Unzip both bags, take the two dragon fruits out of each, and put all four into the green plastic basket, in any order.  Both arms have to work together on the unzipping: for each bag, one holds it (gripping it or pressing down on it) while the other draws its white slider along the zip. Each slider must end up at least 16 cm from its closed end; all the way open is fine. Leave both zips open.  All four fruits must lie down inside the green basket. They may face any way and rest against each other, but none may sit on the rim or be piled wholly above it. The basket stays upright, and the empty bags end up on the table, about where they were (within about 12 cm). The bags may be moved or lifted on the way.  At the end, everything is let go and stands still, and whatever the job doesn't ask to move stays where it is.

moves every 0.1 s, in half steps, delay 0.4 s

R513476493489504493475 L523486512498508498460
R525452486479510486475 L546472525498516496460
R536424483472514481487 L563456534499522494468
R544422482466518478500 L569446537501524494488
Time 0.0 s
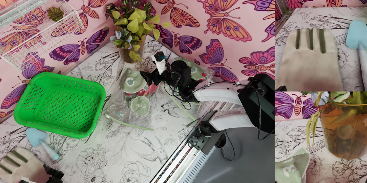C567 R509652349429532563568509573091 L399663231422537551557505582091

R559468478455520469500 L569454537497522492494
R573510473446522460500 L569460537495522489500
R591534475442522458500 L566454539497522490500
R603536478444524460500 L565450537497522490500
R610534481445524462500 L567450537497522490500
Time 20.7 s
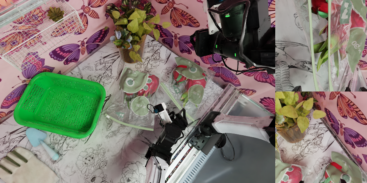C567 R546590338479563575596499528036 L548665297549533581555417500059

R500464502515500508500
R500468502513500507500
R500470502511500507500
R500470500511500507500
R500470500511500507500
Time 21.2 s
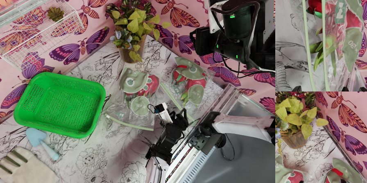C567 R544587338477558578596498530036 L548665297549532581555417499059

R500474500511500507500
R500482500508500505500
R498492500
hold
R498504502
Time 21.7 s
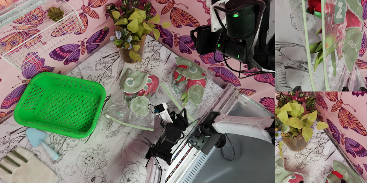C567 R544584338476555580596499530036 L548665297549532581556417499059

R500504502
R500504502
R498506502
R498504502
R500504502
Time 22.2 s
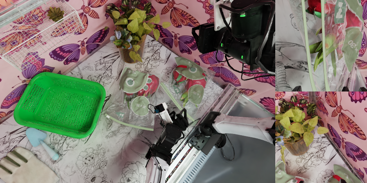C567 R544582338475552582596500530036 L548665297549532581556417499059

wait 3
L511498513
L522496524
L525496531
L525504529
L520530520
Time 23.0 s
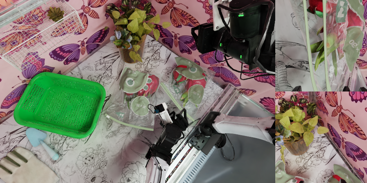C567 R544582338475552581595499530036 L548665297549532581556417499059

L516550518490500503500
L518550518490500503500
L518542520492500503500
L524536524494500501500
L527536527494500501500
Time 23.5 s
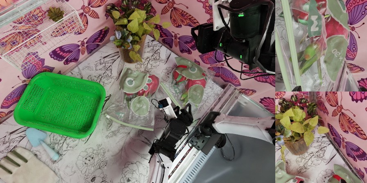C567 R544583338475553581595500530036 L552659301551528582554416495059

L531538533494498501500
L533542535492498503500
L524518521492498503500
L512494503492496503500
L506472497492496503500
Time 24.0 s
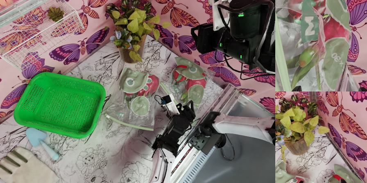C567 R544583338475553581595500530036 L556659306551528581554416495059

L508442499494494501500
L511406507
L513384513505494494500
L513386513513494489500
L509402513518494486500
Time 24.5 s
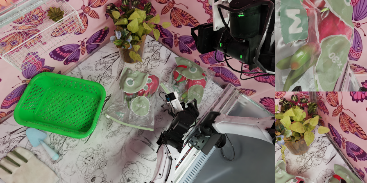C567 R544583338475553581595500530036 L560661307551534579557418498059

L511414515522494484500
L516410522528496479500
L523392532537496474500
L526386541541496472500
L531400549541496470500
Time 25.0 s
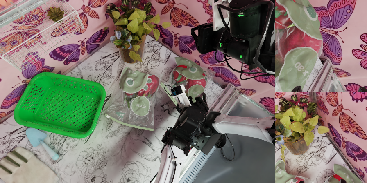C567 R544583338475553581595499530036 L563644308552528580554416495059

L535430556539496474500
L536466562530496477500
L538482564526496481500
L512494521518496486510
L484500478509496489510
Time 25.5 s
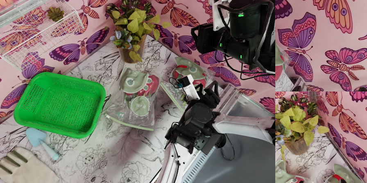C567 R544583338475553581595499530036 L567622314554502584542413475059

L463508446505498494506
L452480433507498493500
L454450441516500500495
L456444453519502508495
L463472470520506522494
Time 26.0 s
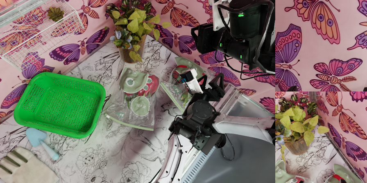C567 R544583338475553581595499530036 L571623319554491584537413467068

L463510484517508536494
L462538494514510546494
L462550496511510551494
L467552491509512555494
L471546489509514555494
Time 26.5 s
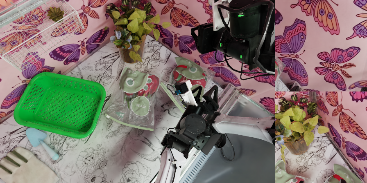C567 R544583338475553581595499530036 L564622308556493583543417464062

L471546487510514557495
L469550489508514557500
L467556489506512557500
L465560488506512557500
L465560488506512559500
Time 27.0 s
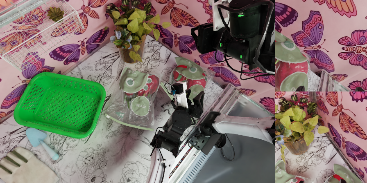C567 R544583338475553581595499530036 L556631307561507579563436457051

L463560488506512559500
L465556490507512555500
L467548491505510549500
L471542493504508541500
L477526494503506528500
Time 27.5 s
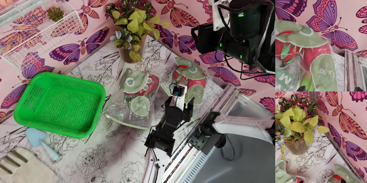C567 R544583338475553581595499530036 L550641305561526575578462450050

L478520498504504524500
L478516500504502520500
L476514500504500520500
L476512502504500519500
L476514502502500518500
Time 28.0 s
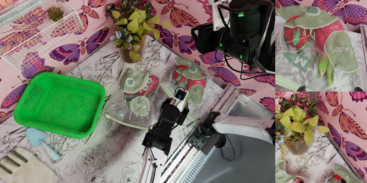C567 R544583338475553581595499530036 L547649303558540571581484443050

L476514502502500518500
L478510504503498514500
L481504504503496510500
L485498505501496506500
L485498505
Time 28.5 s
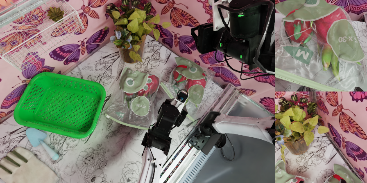C567 R544583338475553581595499530036 L545653303556545570580493440050

L487496505
L487494507
L489492507
L491492505
L496494504
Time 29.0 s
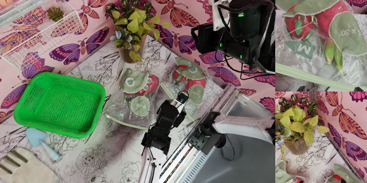C567 R544583338475553581595499530036 L544654302554548569579497439050

L500496502
hold
hold
L506504497495494485510
L509510493489488473510
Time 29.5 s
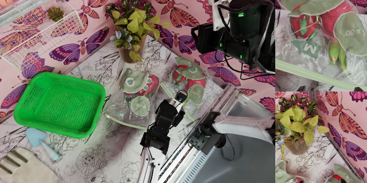C567 R544583338475553581595499530036 L542654303553548570581498441050

L511516491484482462506
L515520489480480456500
L519516490481478452500
L521516492481478450500
L521518490479478450500
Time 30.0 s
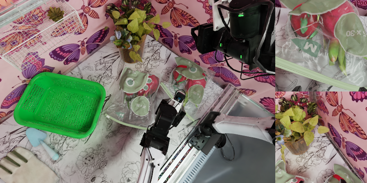C567 R544583338475553581595499530036 L542655302553547571582492444059

L523522490479478450500
L523526490479478450500
L521532490477476449500
L519538490477476451500
L519544490475476451500
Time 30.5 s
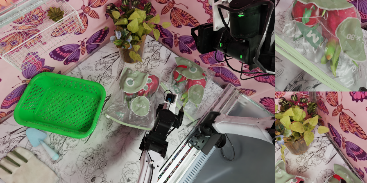C567 R544583338475553581595499530036 L543657301554542573584464459059

L517550490474478455500
L515554491476480457500
L513558491477484466500
L513560491477484468500
L513560489477484468500
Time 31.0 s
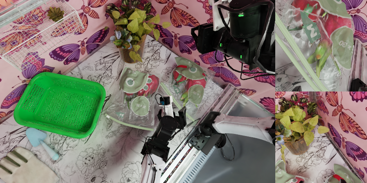C567 R544583338475553581595499530036 L545656299554535576574438475059

L513558489479486470500
L511556491484490478500
L507552493487494487500
L505548494491496493500
L505548492492498497500
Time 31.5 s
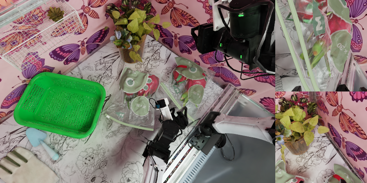C567 R544583338475553581595499530036 L547658298554531579561421490059

L505550492492498499500
L505552492492500501500
L505548492492500501500
L503532494
L502508498
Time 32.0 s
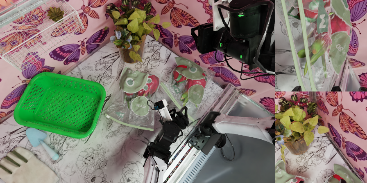C567 R544583338475553581595499530036 L547659298553529580554416494059

L502494502
L502492502
L502494502
L500496500
hold
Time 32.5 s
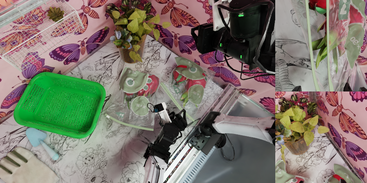C567 R544583338475553581595499530036 L548666297553533578555416498059

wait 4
L511496511
L522496522
L527496529
L525504527
L516516520
L512520517494500503500
L512518519494498503500
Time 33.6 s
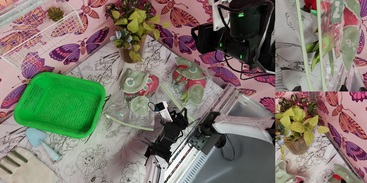C567 R544583338475553581595499530036 L550664299553530579554416496059

L516516520494500503500
L520514522494500503500
L523516526494500503500
L527518531494500503500
L531520533494498503500
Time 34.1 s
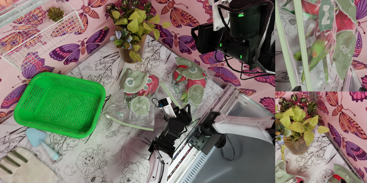C567 R544583338475553581595499530036 L553663303553529579554416495059

L520496516494498503500
L512470499494498503500
L509444493494500503500
L508412497
L512376505
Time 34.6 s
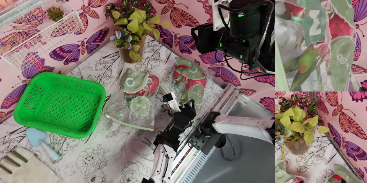C567 R544583338475553581595499530036 L559663308553529579554416494059

L513358509507498495500
L515360508513498489500
L514376503518498486500
L513388507524500482500
L517384514530500479500
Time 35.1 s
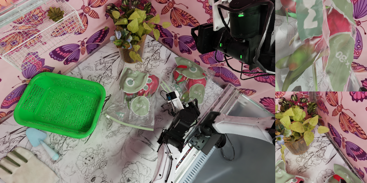C567 R544583338475553581595499530036 L561658308553534578556417498059

L521368526537500474500
L527360533541500472500
L532374541543500472500
L534406546539500474500
L535442552532500477500
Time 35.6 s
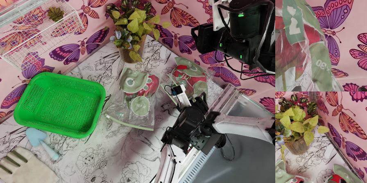C567 R544583338475553581595499530036 L564642310554523581551414490059

L537456554526500481500
L509466513518500486510
L481472470511500491510
L460476440506500497506
L451452427508500497500
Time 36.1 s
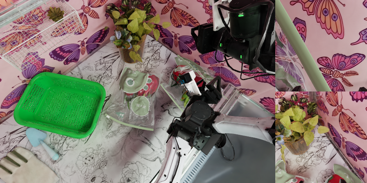C567 R544583338475553581595499530036 L571622319556492583536412468059

L450426437518502502495
L453424449523506510495
L459452466523510526494
L460488480518512540494
L459512488515512548494
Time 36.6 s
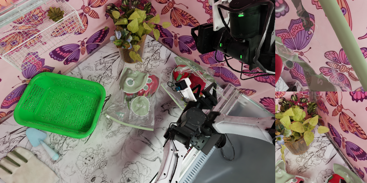C567 R544583338475553581595499530036 L568629313556495583537412470068

L463524488513514554494
L470528483512516558494
L472526481512518558494
L470526479512518558495
L466528480512516558500
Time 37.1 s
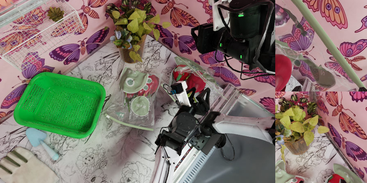C567 R544583338475553581595499530036 L560628309559498581550422461058

L466530480510516559500
L464532482510516559500
L464534482510518559500
L462534480510518559500
L464532480509516555500
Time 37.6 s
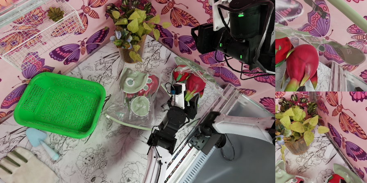C567 R544583338475553581595499530036 L554638307563515576569445454050

L466526480507514549500
L470516483506514541500
L477504486505510529500
L477496490506508525500
L479492492506506521500
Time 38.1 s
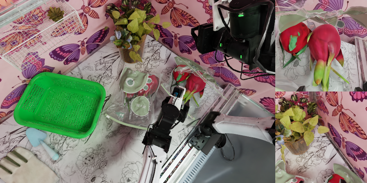C567 R544583338475553581595499530036 L548648306561533572580473446050

L477490492506506519500
L477488494504504519500
L475490493504504519500
L475490493504502519500
L478484496505502515500
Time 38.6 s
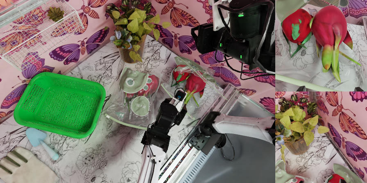C567 R544583338475553581595499530036 L546654304559542569579487440050

L482478496505502509500
L484474496504500504500
L486472499
L486472499
L486472497
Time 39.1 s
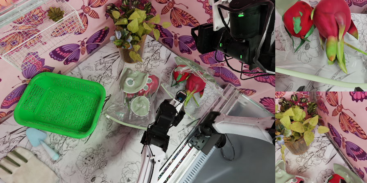C567 R544583338475553581595499530036 L544657303556547568579496439050

L488474497
L492482497
L498496498
L500510496
L500514498
